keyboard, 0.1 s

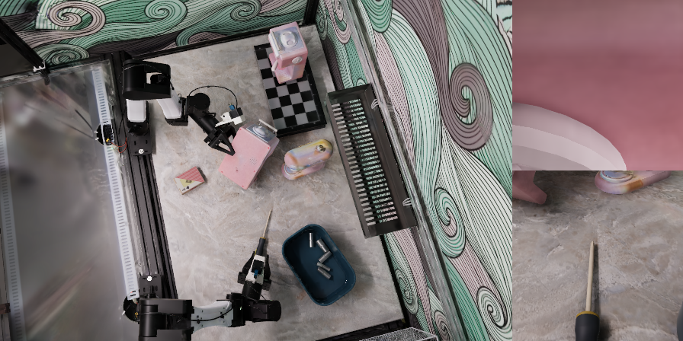R 13 1335 44, 23 37 90, 97 -1 -25, 39. L -71 1307 388, 70 13 -70, -37 -77 -51, 46. Camera 1417, 0 97 24, 100 0 0

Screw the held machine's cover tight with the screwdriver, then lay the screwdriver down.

R> w1 L> x45
